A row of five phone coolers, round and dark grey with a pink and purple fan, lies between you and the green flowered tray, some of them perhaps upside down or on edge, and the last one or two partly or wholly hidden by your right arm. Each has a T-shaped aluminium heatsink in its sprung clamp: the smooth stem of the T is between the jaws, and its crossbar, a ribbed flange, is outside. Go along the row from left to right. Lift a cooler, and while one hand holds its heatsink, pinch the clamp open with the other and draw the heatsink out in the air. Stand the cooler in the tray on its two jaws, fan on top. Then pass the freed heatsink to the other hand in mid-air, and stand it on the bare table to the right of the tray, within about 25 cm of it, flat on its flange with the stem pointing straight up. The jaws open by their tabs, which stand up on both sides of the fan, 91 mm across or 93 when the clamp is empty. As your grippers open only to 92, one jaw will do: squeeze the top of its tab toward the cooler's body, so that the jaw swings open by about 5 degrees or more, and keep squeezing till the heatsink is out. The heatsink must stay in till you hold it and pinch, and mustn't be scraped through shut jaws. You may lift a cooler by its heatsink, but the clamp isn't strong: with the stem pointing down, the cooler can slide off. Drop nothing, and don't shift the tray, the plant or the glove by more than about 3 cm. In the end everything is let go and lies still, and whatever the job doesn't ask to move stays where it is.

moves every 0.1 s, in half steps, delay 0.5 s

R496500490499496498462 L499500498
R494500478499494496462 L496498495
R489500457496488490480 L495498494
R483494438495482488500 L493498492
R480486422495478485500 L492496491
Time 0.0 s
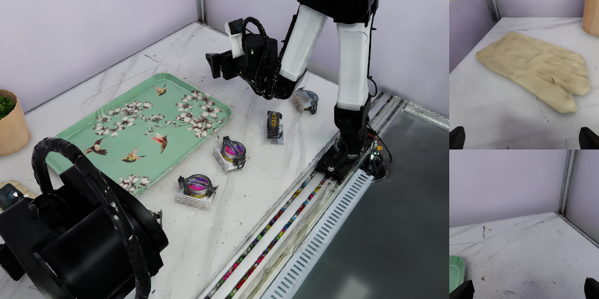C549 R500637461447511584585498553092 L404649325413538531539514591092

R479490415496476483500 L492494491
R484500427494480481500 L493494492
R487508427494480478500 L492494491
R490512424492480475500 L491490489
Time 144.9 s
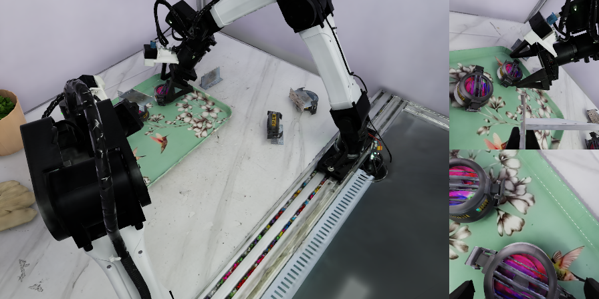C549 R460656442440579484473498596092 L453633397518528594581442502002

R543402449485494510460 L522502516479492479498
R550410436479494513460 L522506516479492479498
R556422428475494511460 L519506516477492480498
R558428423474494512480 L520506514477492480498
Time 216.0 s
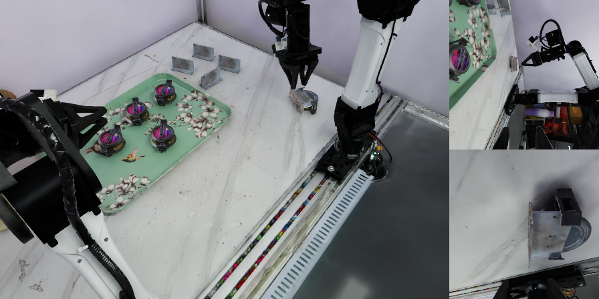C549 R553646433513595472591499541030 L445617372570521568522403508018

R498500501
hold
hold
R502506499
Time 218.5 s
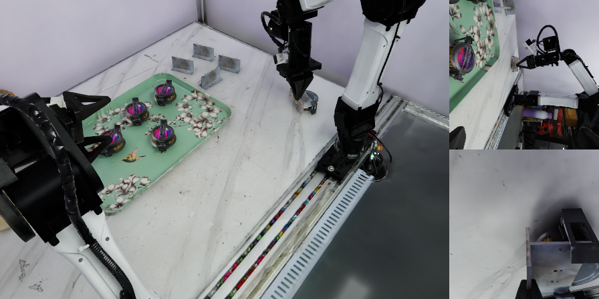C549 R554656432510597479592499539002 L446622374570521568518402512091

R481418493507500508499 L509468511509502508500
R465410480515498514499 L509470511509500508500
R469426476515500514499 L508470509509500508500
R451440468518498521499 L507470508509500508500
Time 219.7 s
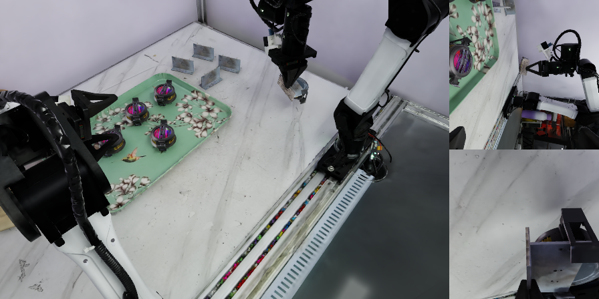C549 R543641426501600492589503545002 L448623377570521568517402512091

R420468493534506537499 L506468510511500509500
R412464496538508541499 L506468510511500509500
R422466501536506538499 L506470510511500509500
R412460499537506542499 L509468511509500508500
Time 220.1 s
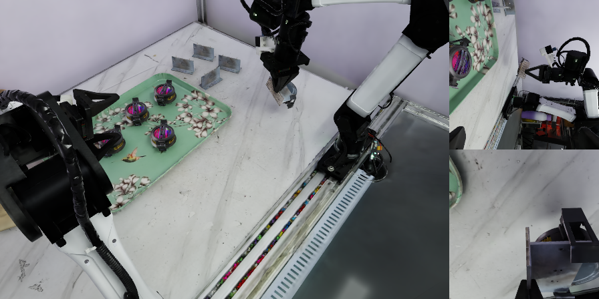C549 R536640421492600500588507547002 L449623377570520568517402512091

R405454500539508545499 L508468512509500511500
R415456502537508542499 L506466510509500511500
R406450499538506547499 L506468510509500511500
R401448501539508548499 L506468510511500509500
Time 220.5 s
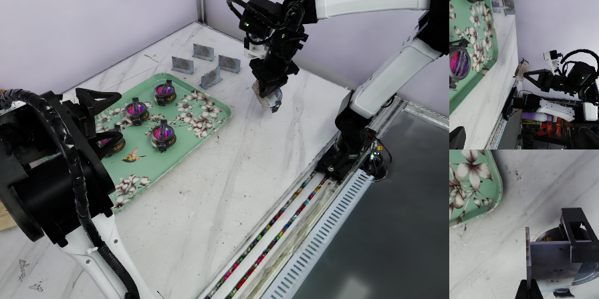C549 R525640414480597513585511552002 L450624378570521568517402512091

R412450505534508545499 L506468510511500509500
R404448499535506547499 L508468512511500509500
R400442497539508551499 L508466512512500511500
R409444499535508547499 L506466510512500511500
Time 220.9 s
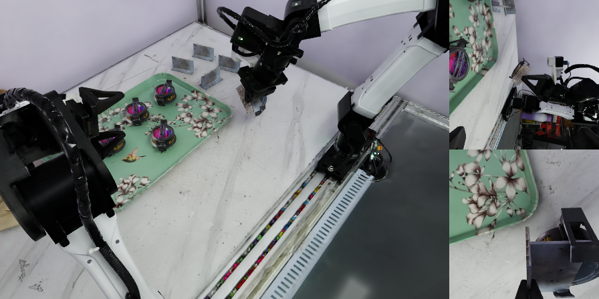C549 R516639410469592525582513556002 L451624379570521568517402513091

R403438491534506552499 L506466510512500511500
R398432495537508555499 L506466510512500511500
R409434499533508551499 L506466510511500509500
R404430487533506553499 L506466510512500511500
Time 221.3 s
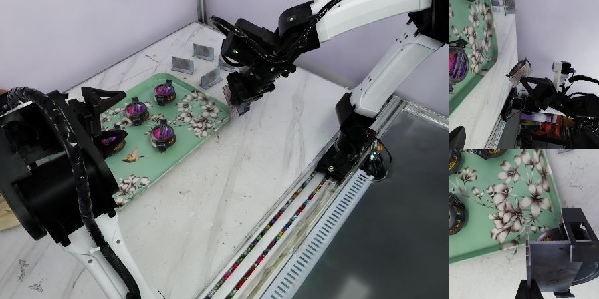C549 R507638407458583536579514560002 L451624380570521568516402513091

R402422487536504556499 L508466512512500511500
R413424491532504552499 L506466510510500512500
R410422485531504555499 L506466510510500512500
R412416486533504556499 L505464512512500511500
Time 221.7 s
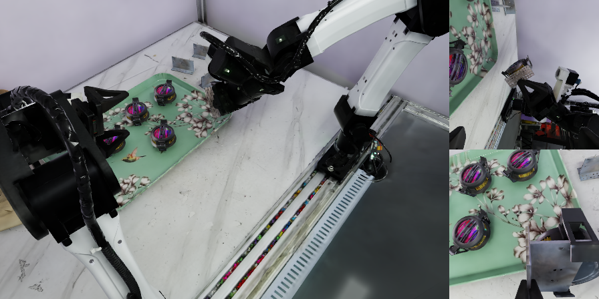C549 R496637402448572546575514564002 L452625381570521568516402513091

R419418486527504553499 L505464512512500511500
R426416485525504553499 L506464510512500511500
R434412491520506551499 L506466510511500509500
R440414489519506550499 L505466509512498511500
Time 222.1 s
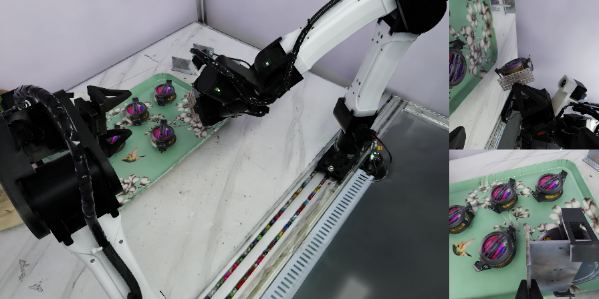C549 R486636399439560552572514569002 L453625382571521568516402513091

R448416489515506545499 L505464509512498511500
R454414490514506544499 L504464507512498511500
R459414493510506542499 L501462510512500511500
R462416493507506542499 L502462509512500511500
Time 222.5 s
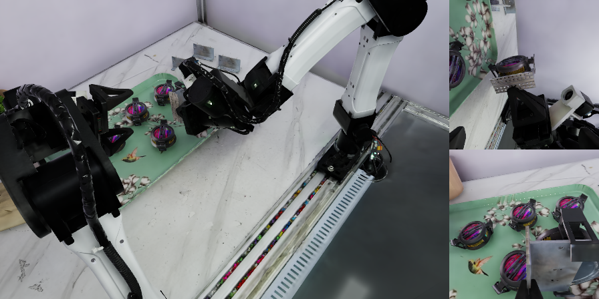C549 R475635395430543557567512573002 L454625383571521568517402513091

R464416492506506540499 L502464509512500511500
R464416492504506539499 L504464510512500511500
R465416490504506539499 L504464510513500509500
R469416492500506537499 L502464509513500509500
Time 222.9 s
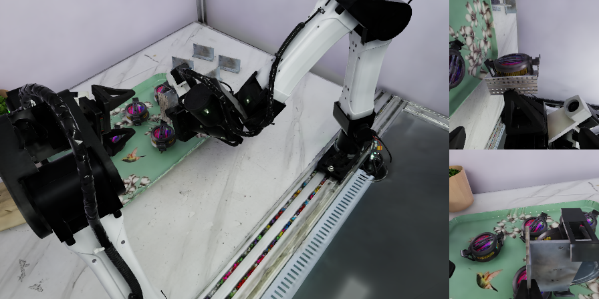C549 R470634393426533559565510575002 L455626383570521568516402514091

R476418494499506535499 L501464507512500511500
R480420496496506532499 L501464507512500511500
R482424497496506532499 L502464506512500511500
R483426496495506531499 L501466507512500511500
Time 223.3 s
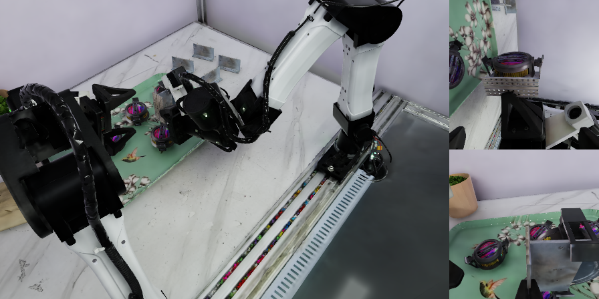C549 R467634393425527560564509576002 L455626384570521568516402514091

R483428496495506531499 L500474506509500508500
R486434496495506528499 L498488504505500503500
R490450498496504522499 L497498503
R496466501496502517499
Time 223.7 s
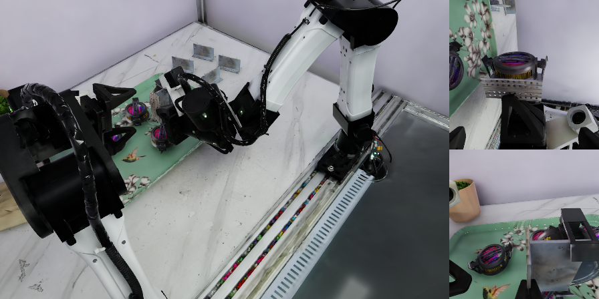C549 R466633392424524561564509577002 L455625384570521568517402513091

R498480501498500510499
R500486500
R500492500
R500496500
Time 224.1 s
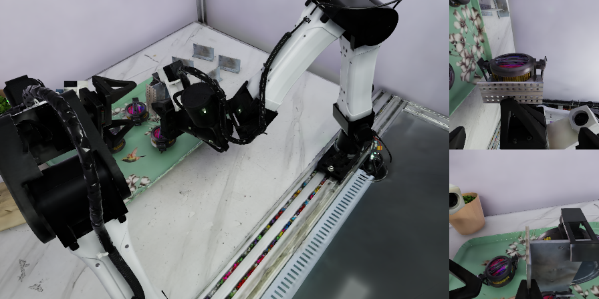C549 R464627392424518562564514575002 L456621385570521569521403508091

hold
hold
L502502506
L506502510
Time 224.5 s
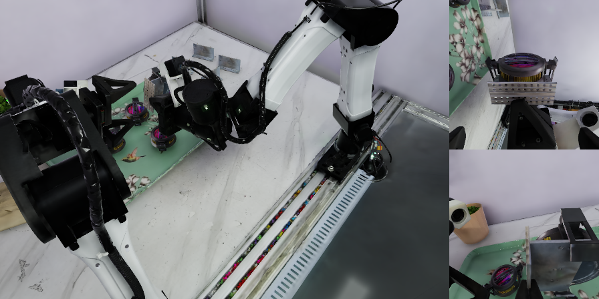C549 R463624392423514563564518574002 L456621385570520569521403508091

L515506521499502498500
L522512531
R500504500 L526516536497502497500
R500504500 L523522539
R500504500 L516526534496500495500
R502504499 L512530526493498495500
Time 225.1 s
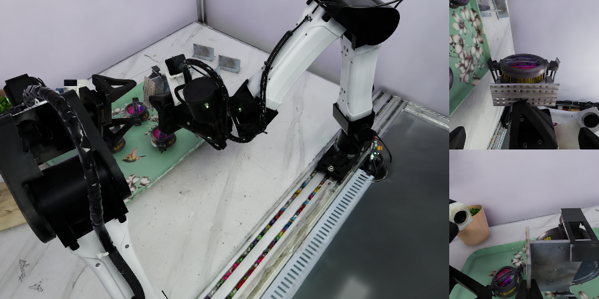C549 R463623392423514563564519574002 L456620386570520569521402508091

R502504499 L511530522495498497500
R502504499 L509528519495498497500
R501504502 L510530518495498497500
R502504499 L512530514
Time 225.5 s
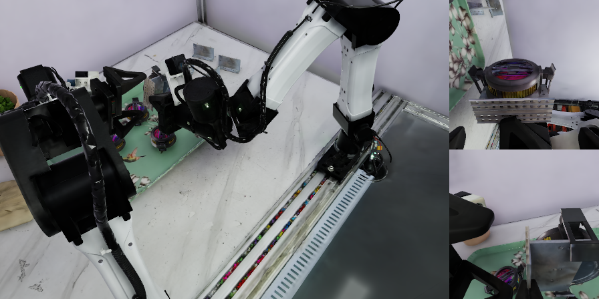C549 R463623392423514562564519574002 L461619390571519567521402506091

R500504497 L516532515
R499504496 L519532516
R498502494 L516532513
R498502491 L513532509
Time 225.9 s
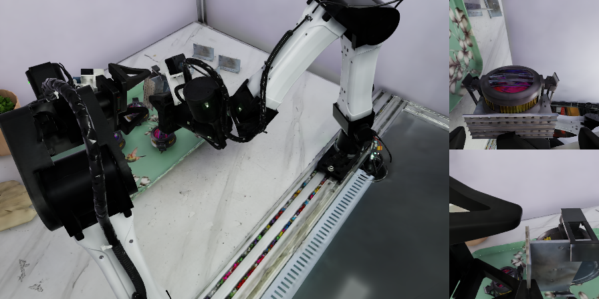C549 R463623392423514563564519574002 L462620393571519568520402506091

R495500488 L514530507
R495500488497494503499 L514530507
R495500488 L512530505
R495500488 L512530505498502501495
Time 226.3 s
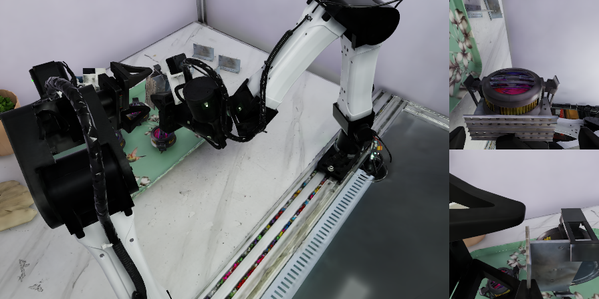C549 R464623393425514565566518573002 L463620395571519568519402508091

R494498490 L512526505498502501495
R492492488497496503499 L508520503
R491488489497496505499 L508514503
R491486489495496507499 L507510502
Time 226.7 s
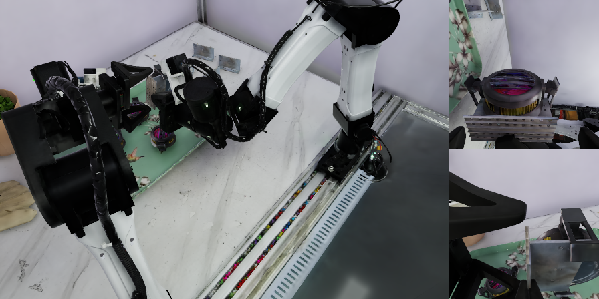C549 R464624393425514565566517573002 L463620395570519568518402508091

R490484488497496508499 L506508500
R490484488495496510499 L507508502498500501460
R490484488495496510499 L506508500498500501460
R490486488495494507499 L508500501501502502460
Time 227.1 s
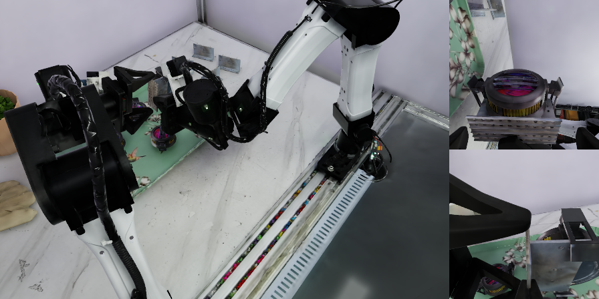C549 R465625394426516565567515573002 L464623396571519568518402508087

R487472491495496515499 L506508500497500500460
R485468489493498517499 L504510499494500500460
R484458490493498522499 L504518499490498498479
R481452490494500524499 L502528499485494497500
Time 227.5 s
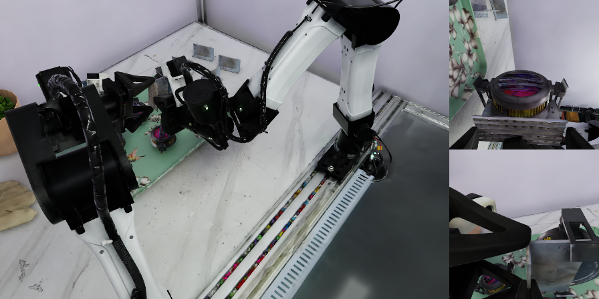C549 R465626394426517565567513573002 L464623396570519568519402508059

R482456492497500518499 L502528499485494497500
R484458490499498517499 L502528499485494497500
R484460490500498516499 L502528499485496497500
R484460490500498516499 L502528499485496497500
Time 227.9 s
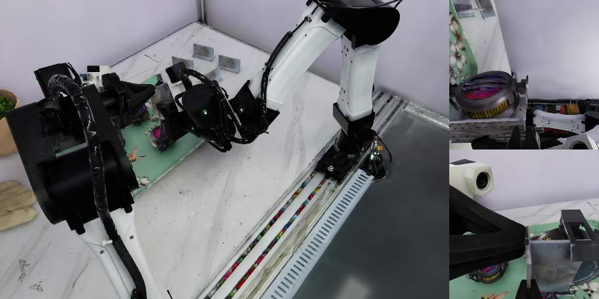C549 R466630393426521564566511574002 L464620396573515567520402501001

R484462490499498514499 L503526497485496497500
R484462490499498514499 L503526497485496497500
R484462490499498514499 L503526497485496497500
R484462490500498513499 L503524497486496496500
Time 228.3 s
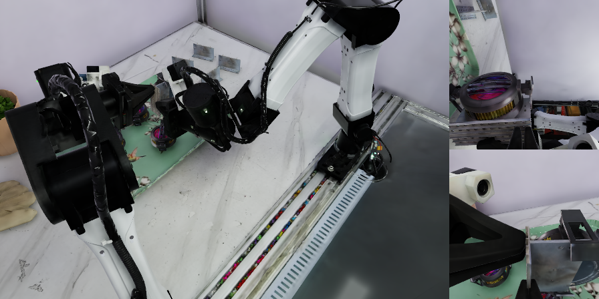C549 R466629393425520564566514573002 L464620396572516567520402501000

R484462490500498513499 L503524497487496498500
R484462490500498513499 L503524497487496498500
R485464492500498513499 L503524497487496498500
R484464490500498513499 L498514494487496498500
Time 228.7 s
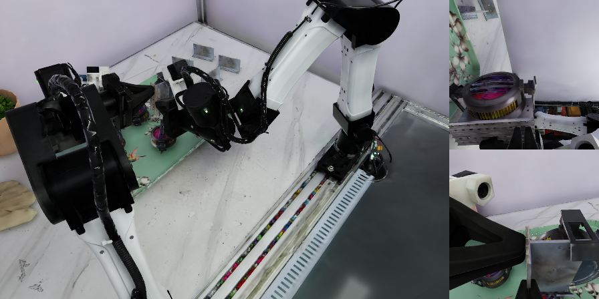C549 R466628393425519564566515573002 L464621396572516568520402502000

R484464490500498513499 L491506489487496498500
R484464490500498513499 L484506482487496498500
R485464492500498513499 L479502476487496498500
R486466493501500510499 L480496477490498498500
R490468498502502509499 L479492479493498498540
R493474501502504509499 L480488480497498500540
R497484503 L482488479497500500540
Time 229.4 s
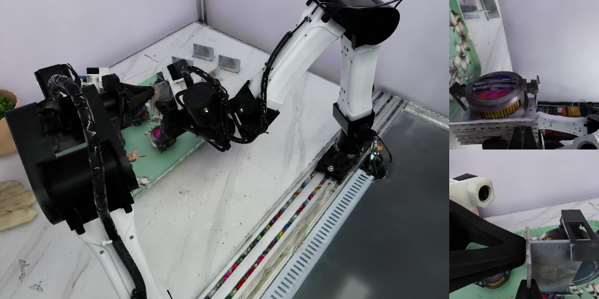C549 R465628393425519563566516573002 L464621396572517568520402504000

R501494504 L484486482497500500540
R502498506 L484484482499500498540
R504506507 L483484480499500498527
R507516508502502493499 L484484482502500499510
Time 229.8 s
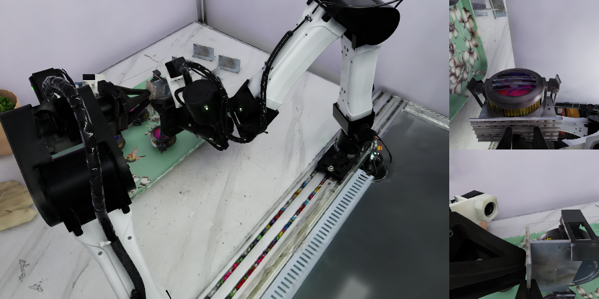C549 R464625392423516562564518575002 L461623394571519568519402508026

R508520509502504490499 L486482483
R509520511502504490499 L487478488
R509520511502504490499 L487478488
R508518509502504493499 L487478488
